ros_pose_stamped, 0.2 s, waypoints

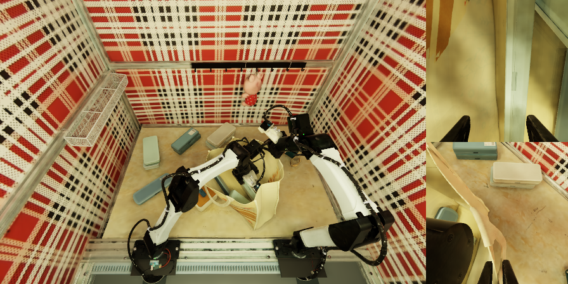R 346 -166 294, 50 48 -72, 74 -66 8, 9. L 276 -110 123, -1 -32 -95, -47 83 -28, 53. Camera -118 57 886, 63 0 -77, 0 -100 -1
right_pose: {position: {x: 0.3459, y: -0.1657, z: 0.2937}, orientation: {x: -0.841, y: -0.391, z: -0.355, w: 0.120}}
right_gripper: {position: 0.0088}
left_pose: {position: {x: 0.2757, y: -0.1102, z: 0.1229}, orientation: {x: 0.241, y: -0.957, z: 0.159, w: 0.043}}
left_gripper: {position: 0.0529}

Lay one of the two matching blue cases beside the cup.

right_pose: {position: {x: 0.3458, y: -0.1657, z: 0.2939}, orientation: {x: -0.841, y: -0.391, z: -0.354, w: 0.121}}
right_gripper: {position: 0.0000}
left_pose: {position: {x: 0.2620, y: -0.1002, z: 0.1133}, orientation: {x: 0.247, y: -0.958, z: 0.129, w: 0.074}}
left_gripper: {position: 0.0516}
